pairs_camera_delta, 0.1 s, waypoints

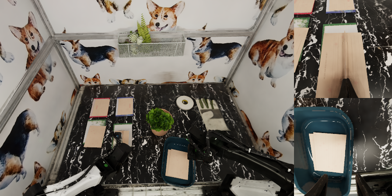R 228 283 765, -6 51 86, 98 18 -4, 47. L -142 270 857, 0 -14 99, 100 0 0, 2. Camera 894, -1 -64 -77

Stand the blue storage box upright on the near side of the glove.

R: position x=+3 y=-1 z=+5 rotation rx=+1.3 ry=+0.9 rz=-1.4 grip=-1 | L: position x=-5 y=-3 z=+2 rotation rx=+1.5 ry=-0.9 rz=-1.3 grip=-2
